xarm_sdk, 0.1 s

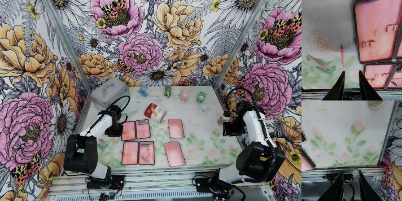R 243 -394 154, 0 0 -100, 0 -100 0, 33. L 253 283 64, 4 1 -100, -1 -100 -1, 30. Camera -130 66 885, 64 0 -76, 3 -100 2
right.set_servo_cartesian([242.6, -393.7, 153.8, 179.9, 0.3, 0.3])
right.set_gripper_position(300)
left.set_servo_cartesian([252.9, 282.8, 64.5, -179.6, -2.1, -0.3])
left.set_gripper_position(276)

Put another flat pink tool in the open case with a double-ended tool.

right.set_servo_cartesian([242.6, -393.7, 153.8, 179.9, 0.2, 0.4])
right.set_gripper_position(290)
left.set_servo_cartesian([263.2, 309.8, 48.4, -179.8, -0.6, 0.0])
left.set_gripper_position(279)
